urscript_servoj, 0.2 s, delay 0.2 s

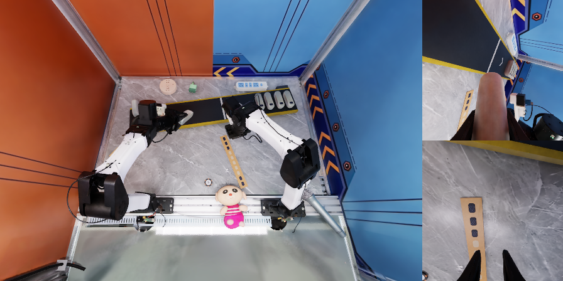R joints 35 115 96 -67 1 14, 332 -80 95, 8 2 -100, 35 -94 1, 25. L joints -5 86 54 -10 38 -68, 382 164 166, 53 -67 -52, 42 -33 85, 34. Camera 5 33 853, 36 0 -93, 2 -100 0
servoj([0.6111, 2.0153, 1.6784, -1.1718, 0.0233, 0.2491]) # right
rq_move(187) # right
servoj([-0.0878, 1.5029, 0.9404, -0.1760, 0.6653, -1.1910]) # left
rq_move(163) # left

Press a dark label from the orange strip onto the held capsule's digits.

servoj([0.7112, 2.0875, 1.5512, -1.0701, -0.0098, 0.3427]) # right
rq_move(189) # right
servoj([-0.0524, 1.7227, 1.0847, -0.3580, 1.2648, -1.8495]) # left
rq_move(214) # left
